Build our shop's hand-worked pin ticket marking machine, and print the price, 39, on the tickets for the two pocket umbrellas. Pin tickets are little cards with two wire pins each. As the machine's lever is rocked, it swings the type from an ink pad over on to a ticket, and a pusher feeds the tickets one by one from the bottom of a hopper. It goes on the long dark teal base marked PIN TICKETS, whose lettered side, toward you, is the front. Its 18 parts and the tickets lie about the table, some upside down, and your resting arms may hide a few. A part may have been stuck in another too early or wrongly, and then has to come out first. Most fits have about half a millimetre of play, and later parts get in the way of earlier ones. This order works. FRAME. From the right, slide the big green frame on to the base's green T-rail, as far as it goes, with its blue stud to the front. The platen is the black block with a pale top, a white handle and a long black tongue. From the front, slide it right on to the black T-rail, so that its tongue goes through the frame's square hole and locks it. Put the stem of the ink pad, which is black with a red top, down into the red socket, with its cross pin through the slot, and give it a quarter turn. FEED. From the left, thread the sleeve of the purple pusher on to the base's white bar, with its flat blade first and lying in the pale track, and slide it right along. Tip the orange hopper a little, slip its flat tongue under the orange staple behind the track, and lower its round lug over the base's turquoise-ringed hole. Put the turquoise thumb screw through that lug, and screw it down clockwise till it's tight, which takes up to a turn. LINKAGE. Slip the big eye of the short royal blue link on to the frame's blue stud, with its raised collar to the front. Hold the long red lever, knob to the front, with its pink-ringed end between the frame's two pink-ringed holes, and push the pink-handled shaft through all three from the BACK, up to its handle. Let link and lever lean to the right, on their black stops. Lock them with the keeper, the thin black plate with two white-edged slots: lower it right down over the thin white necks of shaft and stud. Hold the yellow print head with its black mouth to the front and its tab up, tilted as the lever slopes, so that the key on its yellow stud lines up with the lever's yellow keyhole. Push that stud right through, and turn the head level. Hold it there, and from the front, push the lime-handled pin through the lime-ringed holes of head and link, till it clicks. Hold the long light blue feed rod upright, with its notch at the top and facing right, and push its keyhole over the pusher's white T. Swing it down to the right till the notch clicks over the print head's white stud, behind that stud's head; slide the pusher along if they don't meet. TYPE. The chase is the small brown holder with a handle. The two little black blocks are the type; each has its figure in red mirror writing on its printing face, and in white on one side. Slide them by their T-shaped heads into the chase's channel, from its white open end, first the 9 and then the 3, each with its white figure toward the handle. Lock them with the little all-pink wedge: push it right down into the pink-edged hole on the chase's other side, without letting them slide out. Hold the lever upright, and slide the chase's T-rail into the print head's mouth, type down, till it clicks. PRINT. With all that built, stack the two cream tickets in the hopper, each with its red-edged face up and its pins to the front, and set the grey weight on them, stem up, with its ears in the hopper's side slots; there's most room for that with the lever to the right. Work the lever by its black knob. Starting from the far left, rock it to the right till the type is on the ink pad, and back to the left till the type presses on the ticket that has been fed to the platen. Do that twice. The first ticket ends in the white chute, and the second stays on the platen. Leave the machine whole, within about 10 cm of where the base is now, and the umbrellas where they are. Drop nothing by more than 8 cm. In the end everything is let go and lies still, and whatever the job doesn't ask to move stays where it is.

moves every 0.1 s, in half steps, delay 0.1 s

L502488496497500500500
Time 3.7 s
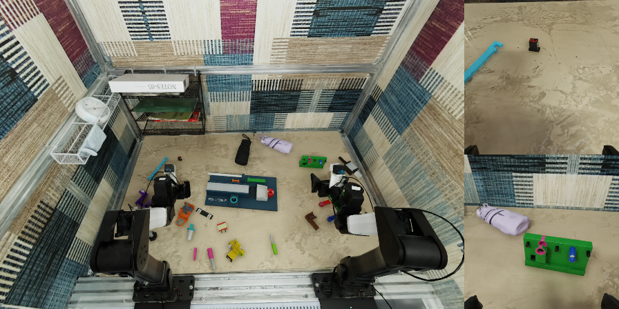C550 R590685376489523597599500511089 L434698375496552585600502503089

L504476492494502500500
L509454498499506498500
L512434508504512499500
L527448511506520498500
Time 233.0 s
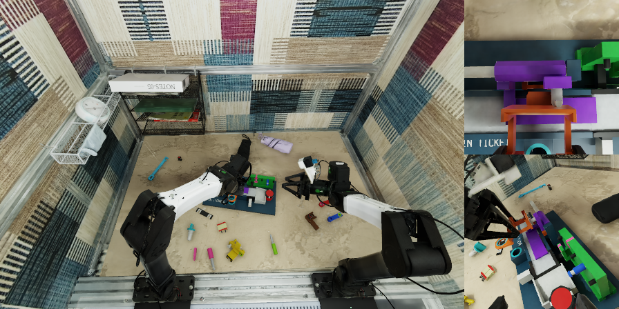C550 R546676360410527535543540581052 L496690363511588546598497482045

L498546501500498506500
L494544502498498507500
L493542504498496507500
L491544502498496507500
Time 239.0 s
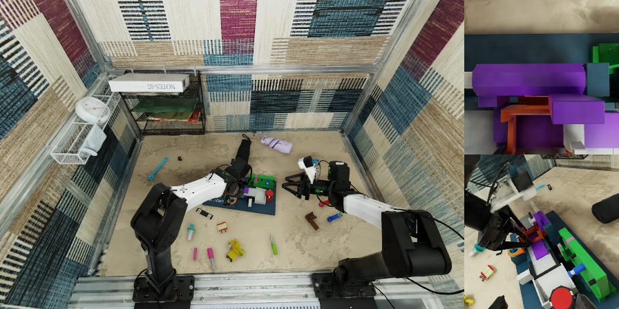C550 R546676360410527535543540581052 L496699366508590544599500483045

L500504500516498497500
L500502500514498498500
L500502500510496499500
L500500500507496499500
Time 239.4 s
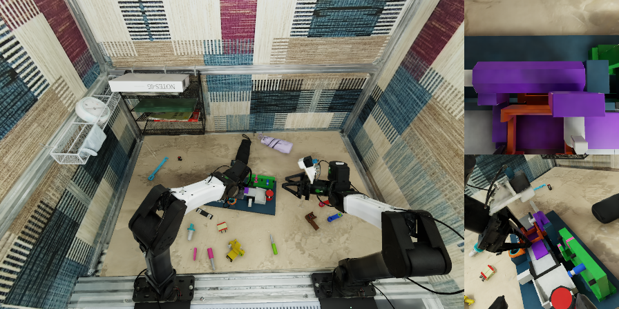C550 R546676360410527535543540581052 L496700365508588547599500483045

L500500500507498499500
L498500501507498499500
L500500500504500499500
L504498499500500500500
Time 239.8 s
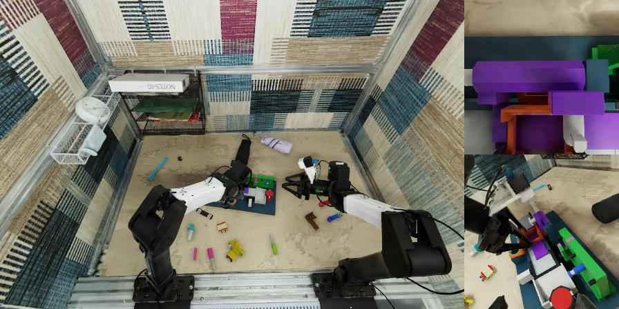C550 R546676360410527535543540581052 L496700365508587548599500483045

L504498499497502500518
L504498499497502500518
L502498499496500501511
L500500494
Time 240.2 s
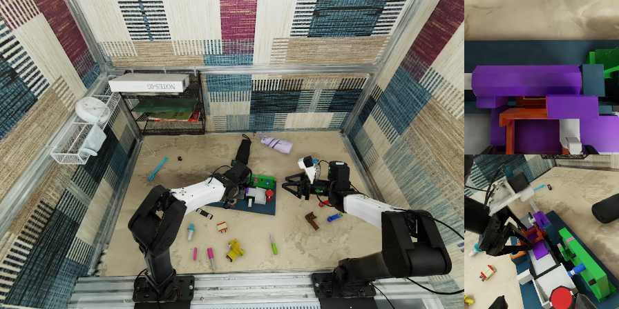C550 R546676360410527535543540581052 L497699366509586550599499483062

L499502493
L498504491494502502500
L495508491494502502500
L497508490495502504500
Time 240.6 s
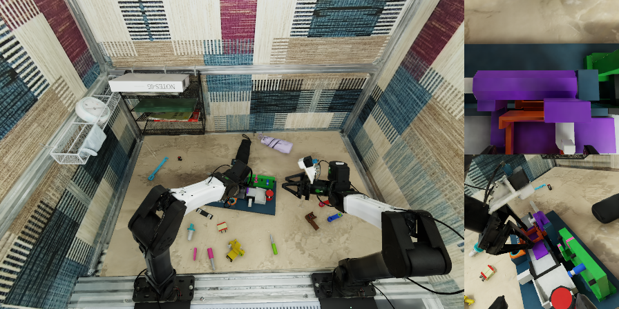C550 R546676360410527535543540581052 L497699366509587549599499483062

L498506491
L499504496
hold
hold
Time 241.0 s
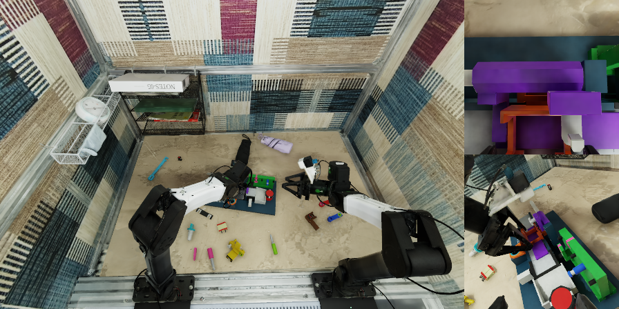C550 R546676360410527535543540581052 L496700365508587548599500483062

hold
R491498505498498491500 L497484490498500501500
R484496509497496481500 L492468481497500503500
R476478518502492475500 L488450476495500504500
R466462521510486471500 L489432475497502503500
